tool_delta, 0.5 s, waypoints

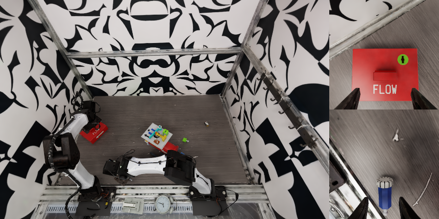R -242 870 216, -25 96 13, 51 1 86, 42. L -508 812 516, -42 87 27, 54 0 84, 71. Camera 921, -2 78 62, 100 2 0

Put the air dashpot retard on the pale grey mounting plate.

R495501525499497500501 L500500500500500500501
